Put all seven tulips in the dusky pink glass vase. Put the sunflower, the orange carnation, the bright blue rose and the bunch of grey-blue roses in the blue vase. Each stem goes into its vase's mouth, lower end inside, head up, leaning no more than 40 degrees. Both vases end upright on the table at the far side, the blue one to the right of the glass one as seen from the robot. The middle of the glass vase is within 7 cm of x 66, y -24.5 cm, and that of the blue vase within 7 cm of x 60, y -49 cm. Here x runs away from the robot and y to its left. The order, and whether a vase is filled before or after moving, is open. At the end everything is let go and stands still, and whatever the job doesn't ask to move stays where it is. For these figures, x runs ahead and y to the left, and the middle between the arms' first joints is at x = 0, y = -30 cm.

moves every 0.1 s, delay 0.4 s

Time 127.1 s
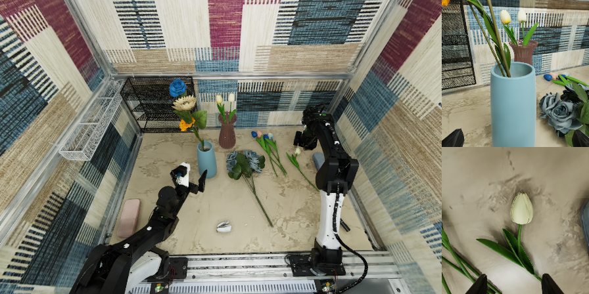C552 R602696397505598520593502463047 L474669355538501592592500462090

R500499502
R500499502
R500499502
R500499502
R500499502
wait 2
R501510502499501500478
R503521503497503500478
R504539503495504500488
R506558503493506499500
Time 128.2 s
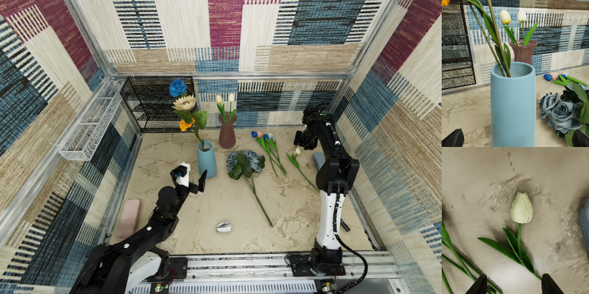C552 R602695397505598521593503463047 L474669355538501592592500462090

R505567501492505500500
R505569500492503500500
R504556500494502500500
R503543501497501500500
R502534501497501500500
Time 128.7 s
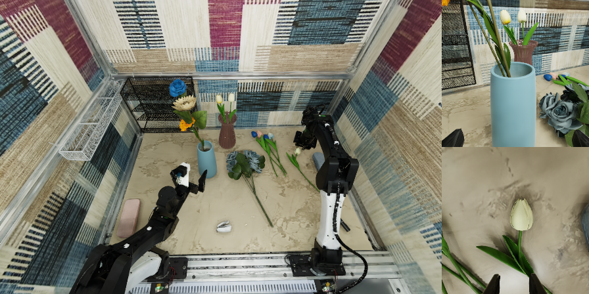C552 R603701398507598520591502459026 L474669355538501592592500462090

R502532499496501500500
R502528497496501500500
R502528495495501500500
R501528493494501500500
R501525493494501500500
